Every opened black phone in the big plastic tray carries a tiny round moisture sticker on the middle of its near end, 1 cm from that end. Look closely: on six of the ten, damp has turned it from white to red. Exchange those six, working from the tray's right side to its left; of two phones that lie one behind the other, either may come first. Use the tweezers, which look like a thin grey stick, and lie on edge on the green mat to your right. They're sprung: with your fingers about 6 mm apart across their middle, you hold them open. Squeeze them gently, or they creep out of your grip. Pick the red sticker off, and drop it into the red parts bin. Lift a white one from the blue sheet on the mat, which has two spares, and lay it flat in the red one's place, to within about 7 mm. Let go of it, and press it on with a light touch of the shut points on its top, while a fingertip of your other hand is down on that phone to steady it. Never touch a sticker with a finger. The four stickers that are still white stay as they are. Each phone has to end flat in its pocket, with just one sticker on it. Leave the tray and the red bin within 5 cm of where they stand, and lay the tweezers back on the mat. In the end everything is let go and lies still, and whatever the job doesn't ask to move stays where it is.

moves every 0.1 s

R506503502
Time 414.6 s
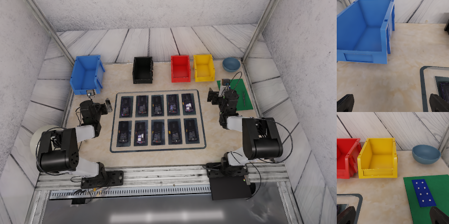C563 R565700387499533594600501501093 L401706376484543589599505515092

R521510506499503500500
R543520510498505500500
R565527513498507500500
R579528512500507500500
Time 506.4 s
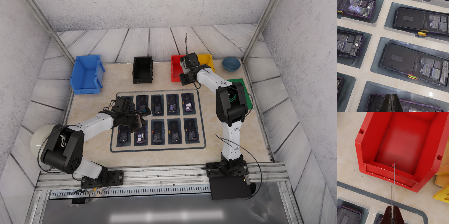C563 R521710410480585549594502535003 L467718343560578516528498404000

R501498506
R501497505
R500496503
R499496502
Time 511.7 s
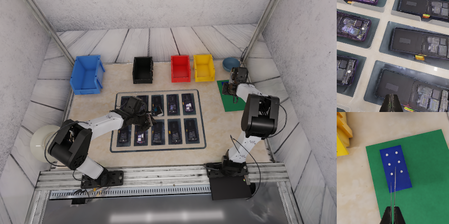C563 R585715396508584554599501484005 L480717344560578516528498404000

R497507495
R497507495
R497506495
R498503497
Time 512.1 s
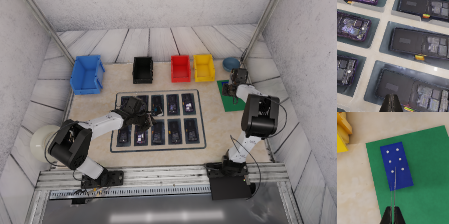C563 R584717394507584553599502484005 L480717344560578516528498404000

R499501499
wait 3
R500502498499500500500
R499505497
R499507495498500500500
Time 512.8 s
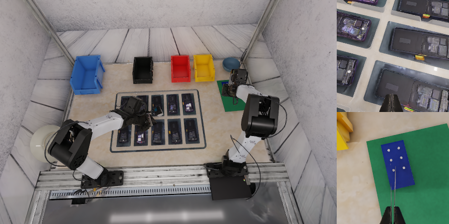C563 R584718394506585553599502485005 L480717344560578516528498404000

R499509494497500500500
R499509495
R499508496497500500500
R499507497
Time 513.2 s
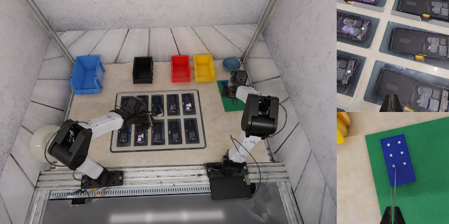C563 R584720393506586552599502485005 L480717344560578516528498404000

R499504498
R500502499
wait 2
R500501499500501501500
R500501500500503502500
R500500500500503502500
R500500500500503502500
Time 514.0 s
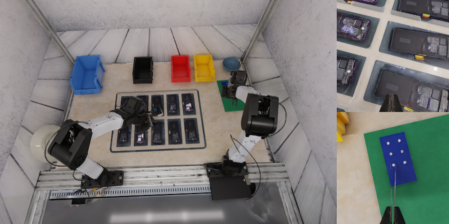C563 R584720392506586551599502485005 L480717344560578516528498404000

hold
hold
R500500500500501501495
R500500500500500500495
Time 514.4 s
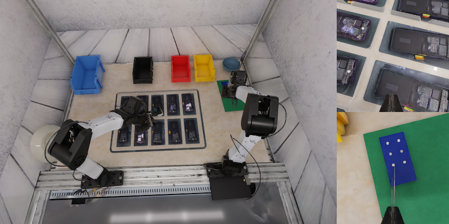C563 R584720392506586551599503484003 L480717344560578516528498404000

R500500500500499500504
hold
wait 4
R500495504502500499500 L506503500
R501490507504500499500 L512505501
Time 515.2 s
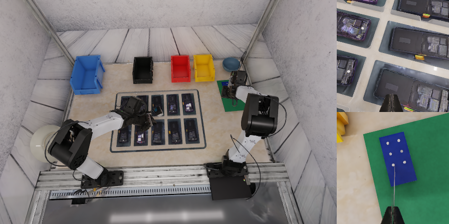C563 R584720392505586551599503484003 L480718344560579516528498404000

R501481511506500499500 L511510501
R502473514508500499500 L508511503
R503462518511500498500 L504512505
R503455519513500498500 L502513504
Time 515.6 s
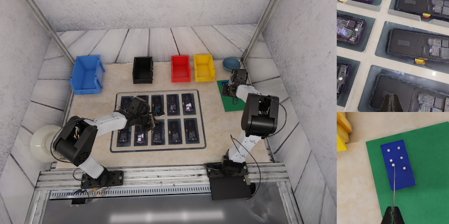C563 R584718395506585553599504484003 L483721344560579514527497404000

R496449509511500498500 L500514502
R488443500509500498500 L499515499
R487449496507500498500 L499512499
R480461487505496498500 L499510499
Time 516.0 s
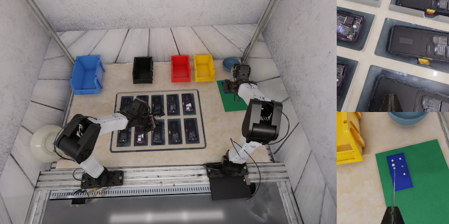C563 R582706395505580559599504485003 L483724345561578515527498404000

R473474478503492499500 L499509499
R468482469501488499500 L499509499
R475488474501490498500 L498509498
R472491474501488498500 L498509498
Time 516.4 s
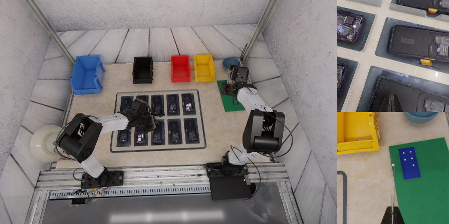C563 R575701388501580560600504493003 L483725345561578516527498404000

R470494473501487498500 L497509497
R464495467501484499500 L497509497
R472492476502487499500 L497509497
R472491476502487499500 L497508498
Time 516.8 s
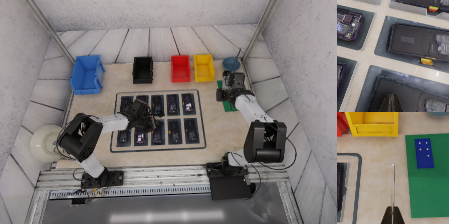C563 R567701379494581559600503505003 L483726345561578516527498404000

R470494474502486499500 L497508498
R463497467501484499500 L496508497
R471495474501487499500 L496508497
R472495475501487499500 L497507497
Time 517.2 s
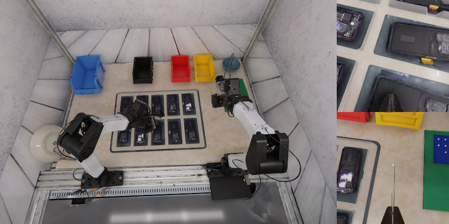C563 R559701371487581558598502519003 L483726345561578516527498404000

R471496473501486499500 L497507498
R465498466500484499500 L497506498
R472497474501487500500 L497506498
R473497475501487500500 L497505498
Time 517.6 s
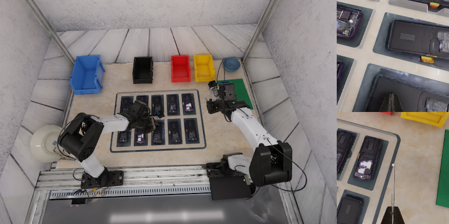C563 R550700363480581555595502532003 L483727345561578516527498404000

R471499473501487499500 L498503499
R464500466500484499500 L498503499
R473498474501488500500 L498503498
R476499475500489499500 L498503498
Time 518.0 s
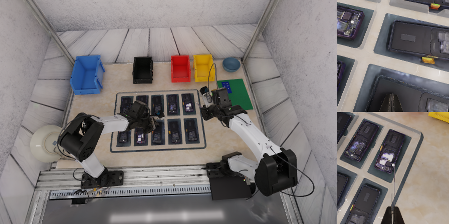C563 R541700354473581551589502545003 L483727345561577517528499404000

R474500473500488499500 L498503498
R466501467500485499500 L498503498
R477500475501489499500 L498503498
R479499477501491499500 L498503498
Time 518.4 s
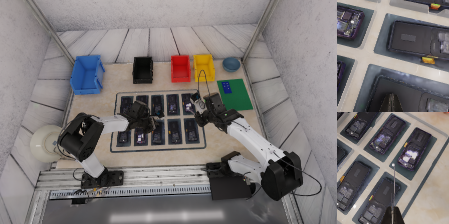C563 R531700346465582546581502558003 L483727345561577517528499404000

R477500476500491499500 L498503498
R469500470500488499500 L498503498
R478500477500491499500 L498502498
R480500479501492499500 L498502498
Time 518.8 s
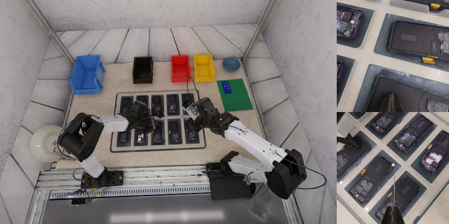C563 R522700338460583539572503569003 L483727345561577517528499404000

R478500478501492499500 L499502498
R470500473501488499500 L499502498
R478499480501492500500 L499502498
R478499483501493500500 L498502498
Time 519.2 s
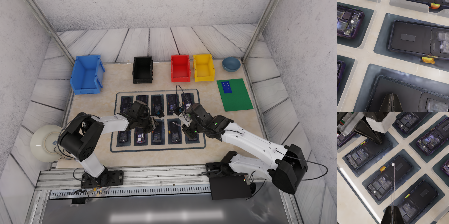C563 R514701330456584532562503579003 L483727345561577517528499404000

R474498482501492500500 L498502498
R465498477502488500500 L499502498
R472493486503492501500
R471494490504493503500
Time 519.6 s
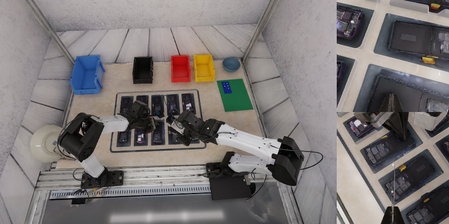C563 R507704321455586524551503586003 L483727345561577517528499404000

R467496490504492504500
R461500485503489504500
R468497491503492504500
R474499497504495506500
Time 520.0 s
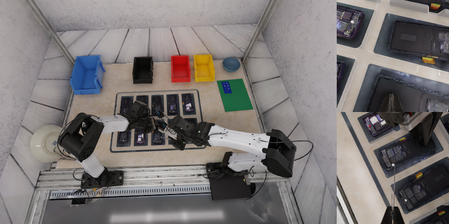C563 R500708316455587518542502591003 L483727345561577517528499404000

R477502500504497507500
R478506498504497506500
R482511496503497504500
R488508497502498503500
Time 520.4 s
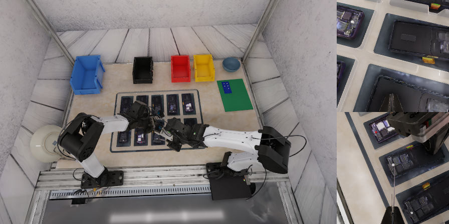C563 R495711315453586518539502592003 L483727345561577517528499404000

R491506500502500504500
R493505501503500504500
R494506500502500503500
R495507500502500503500
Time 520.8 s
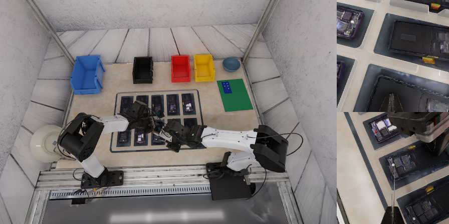C563 R494714316452586518538502592003 L483727345561577517528499404000

R494506500502500503500
R495507499502500503500
R495505499502500503500
R496502499502500503500
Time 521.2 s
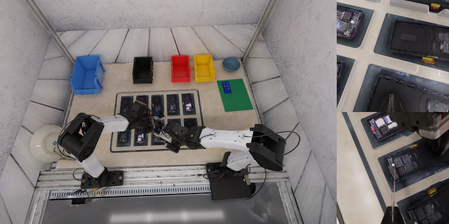C563 R493716316452586518538502592003 L483727345561577517528499404000

R496499499502500503500
R496498499502500502500
R497498499
R497499499
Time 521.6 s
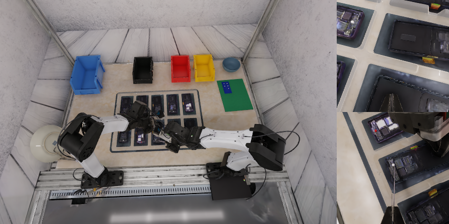C563 R493716315451585518538502593003 L483727345561577517528499404000

R498499499
hold
hold
R500498502
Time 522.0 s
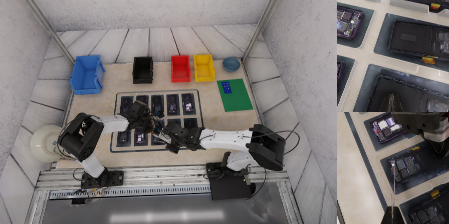C563 R492716315450585518538502593003 L483727345561577517528499404000

R500498501
R500498501
hold
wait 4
R501501500498503500500
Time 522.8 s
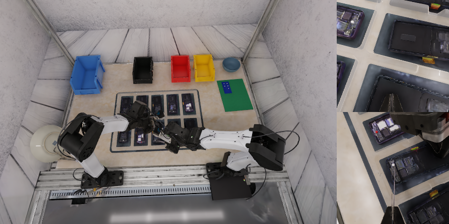C563 R492716315450585519538502592003 L483727345561577517528499404000

R502504499496505500500
R503505499496505500500
R504507498497504499500
R506509497497502498500
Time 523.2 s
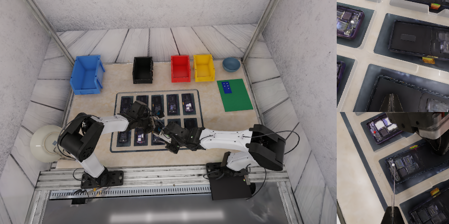C563 R493717315451585519542504591003 L483727345561577517528499404000

R506510497498501497500
R505508498498501498500
R504507498
R503506499
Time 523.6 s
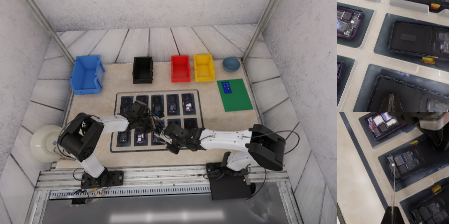C563 R494718315452586518543505590003 L483727345561577517528499404000

R502505499
R502504499
R501504499
R501504499
R501504499
R501504499
R501503500
hold
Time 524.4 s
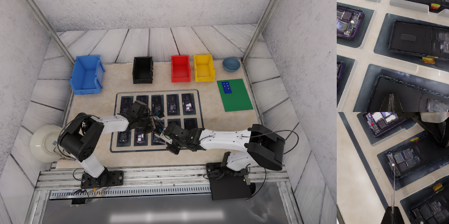C563 R494719314452586518543505590003 L483727345561577517528499404000

hold
hold
hold
R500500500500500500496
hold
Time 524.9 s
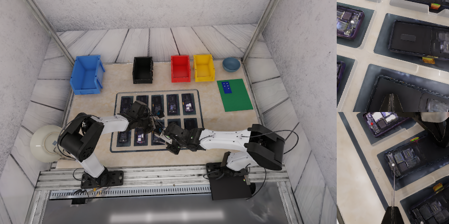C563 R494719314453586518543505590003 L483727345561577517528499404000

R500500500500500500506
R500500500500500500506
R497494501501500502505
R494488502502500504500
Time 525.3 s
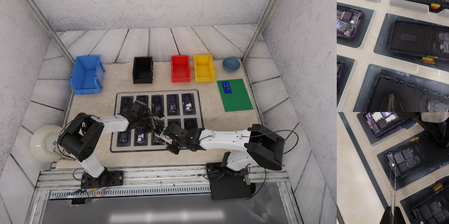C563 R494719315452586518543505590005 L483727345561577517528499404000

R495488503502500504500
R495488503502500504500
R495488502502500504500
R495489502502500503500
R495489502502500503500
R495489502501500503500
R495490502501500503500
R496492502
R497495501
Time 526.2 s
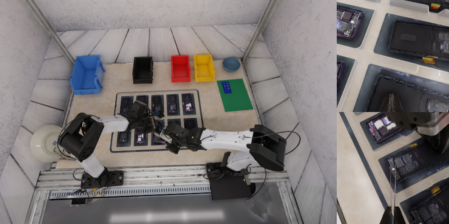C563 R493717315450585519543505590005 L483727345561577517528499404000

R499498500
hold
hold
hold
R500500500500500500495
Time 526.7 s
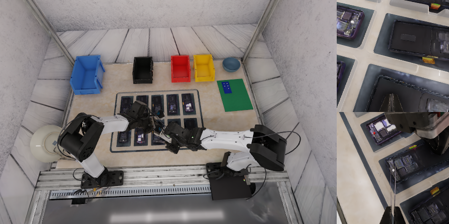C563 R493716315450584519543505590003 L483727345561577517528499404000

R500500501500500500495
R500500501500500500505
R500500501500500500505
R502503499
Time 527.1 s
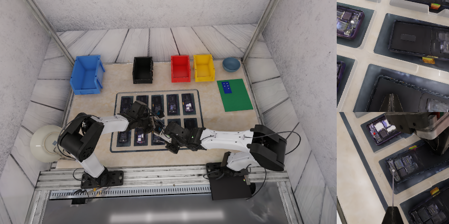C563 R492716315450584519543505590002 L483727345561577517528499404000

R504506499499500498500
R505508498
R507510497499499497500
R509512496499499496500
R509513496499499496500
R509513496499499496500
R509513496499499496500
R509513497499499496500
R509513497499499496500
R507511497499500496500
R504507498
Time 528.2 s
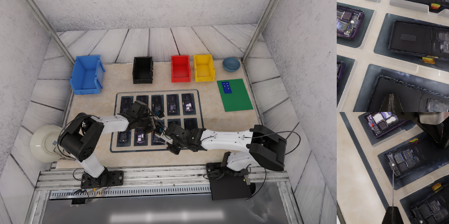C563 R494718314451585518543505590002 L483727345561577517528499404000

R502504499
R502504499
R501503500
R501502500
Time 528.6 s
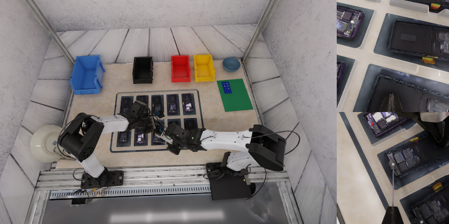C563 R494719314452586518543505590002 L483727345561577517528499404000

R501502500
hold
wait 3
R497495502501500502500 L504488506504500498500
R493490503502500504500 L508475513508500495500
